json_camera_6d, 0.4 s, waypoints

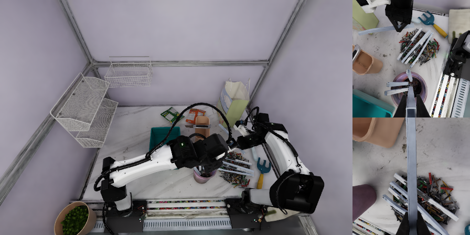R 338 153 799, -30 41 86, 92 -11 38, 9. L 165 167 605, 55 24 80, 36 79 -50, 9. Camera 877, 0 -65 -76
{"right": {"position": [0.338, 0.153, 0.799], "rotation": [-0.251, -0.906, 0.342, 0.919, -0.112, 0.377], "gripper": 0.009}, "left": {"position": [0.165, 0.167, 0.605], "rotation": [0.748, -0.565, -0.348, 0.364, 0.788, -0.496], "gripper": 0.009}}

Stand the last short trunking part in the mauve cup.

{"right": {"position": [0.386, 0.211, 0.811], "rotation": [-0.723, -0.690, 0.033, 0.577, -0.577, 0.578], "gripper": 0.007}, "left": {"position": [0.162, 0.167, 0.608], "rotation": [0.761, -0.565, -0.319, 0.377, 0.785, -0.491], "gripper": 0.007}}
